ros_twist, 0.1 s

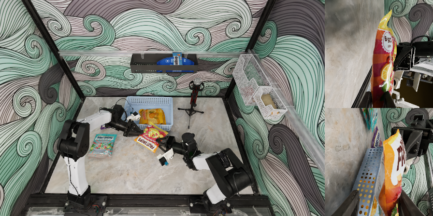R 277 -52 132, 37 90 -24, 18 18 97, 46. L 328 54 148, -25 -92 -30, -5 -30 95, 13. Camera -118 -74 912, 64 1 -77, 1 -100 0

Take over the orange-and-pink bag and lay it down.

right_twist: {linear: {x: -0.002, y: -0.006, z: -0.004}, angular: {x: -0.02, y: 0.02, z: -0.03}}
right_gripper: {position: 0.000}
left_twist: {linear: {x: 0.000, y: 0.000, z: 0.000}, angular: {x: 0.00, y: 0.00, z: 0.00}}
left_gripper: {position: 0.000}
